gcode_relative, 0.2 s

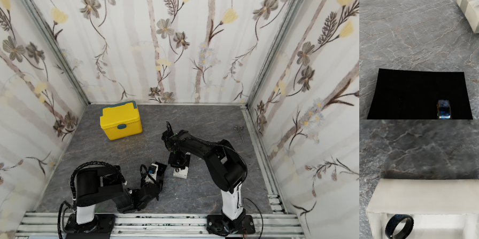R 246 -80 49, -9 -1 -100, -17 -98 2, 19. L 228 36 12, 87 -27 -41, -30 -95 0, 62. Camera -119 -78 886, 64 0 -77, 1 -100 1

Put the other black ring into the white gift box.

T1 G91 G1 X1.9 Y21.3 Z10.3 A0.5 B1.8 C-1.5 S19.0
T2 G91 G1 X0.0 Y0.0 Z0.0 A0.0 B0.0 C0.0 S58.5
